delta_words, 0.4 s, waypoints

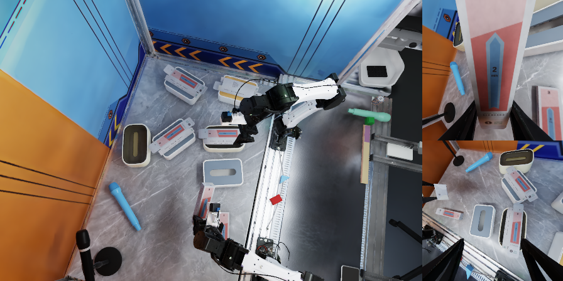R 87 1014 337, -58 77 -28, -19 21 96, 93. L -41 1126 17, -41 70 58, 88 48 4, 48. Camera 1299, 0 96 29, 100 0 0

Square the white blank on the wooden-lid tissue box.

R right 29 down 48 away 120 tipaway 12 cw 6 tipright 11 open 1 L right 18 down 48 near 101 tipnear 32 ccw 7 tipright 18 close 11
